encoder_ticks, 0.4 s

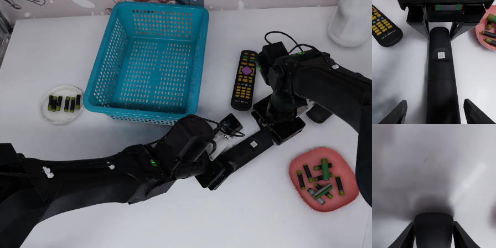R joints 19 120 86 -56 1 73, 363 -184 20, -2 0 -100, -82 -57 1, 47. L joints -50 106 55 9 3 2, 293 -63 55, 43 -59 -69, -81 -59 1, 69. Camera 10 -15 724, 47 4 -88, 3 -100 -3
2260,3409,3024,1410,2054,2875,47,1484,3255,2672,2148,2080,2071,69

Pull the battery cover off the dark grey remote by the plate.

2255,3408,3029,1406,2057,2879,1,1478,3261,2674,2170,2093,2079,70
